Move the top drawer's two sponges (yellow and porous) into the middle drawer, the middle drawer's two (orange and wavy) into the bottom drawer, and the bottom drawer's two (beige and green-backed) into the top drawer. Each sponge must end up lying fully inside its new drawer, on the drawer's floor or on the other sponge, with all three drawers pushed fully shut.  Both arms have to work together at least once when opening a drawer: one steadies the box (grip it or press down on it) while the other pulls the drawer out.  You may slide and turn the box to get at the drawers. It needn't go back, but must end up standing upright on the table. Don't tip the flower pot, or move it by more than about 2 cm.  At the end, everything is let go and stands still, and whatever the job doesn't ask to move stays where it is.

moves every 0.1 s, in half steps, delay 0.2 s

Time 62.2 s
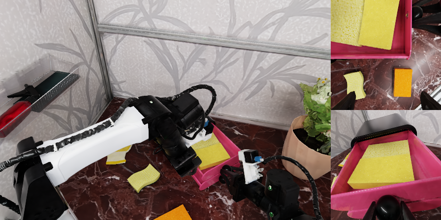C542 R549655349452530582587519545030 L517638349532593519549501413082

L564506554501502498505
L553508547
L545508539
L523508522
L513512515
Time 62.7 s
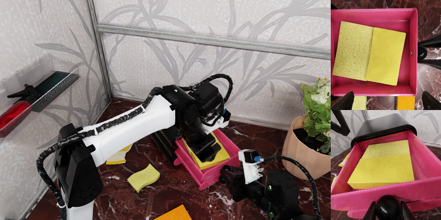C542 R549655349452530582587519545030 L531637360535591521549501413086

L510512512495502504500
L513514515
L512516513
L507518510495500504500
L507516508495502504500
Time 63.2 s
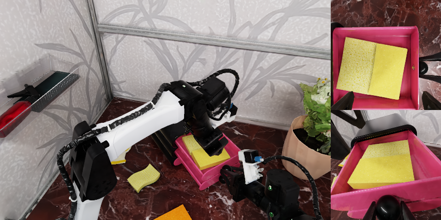C542 R549655349452530582587519545030 L536637364536591522549502413086

L507516508495502504500
L509514510495502504500
L504518507495502504500
L499518502493502506500
L496518499493502506500
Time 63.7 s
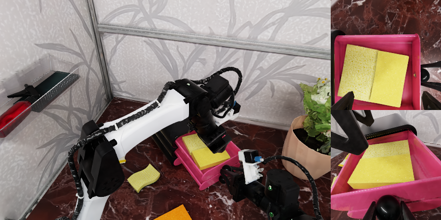C542 R549655349452530582587519545030 L539637366537590522549502413086

L496516499495502506500
L493518498495502506500
L493518498495502506500
L493518498495502504500
L495516497495500504500
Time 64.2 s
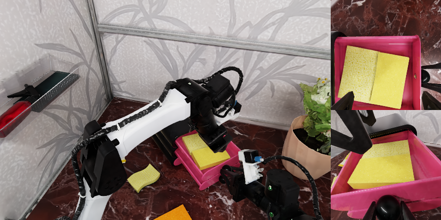C542 R549655349452530582587519545030 L539637366536591522549502413086

L497512497
L499510496
L499508496
L499504498
hold
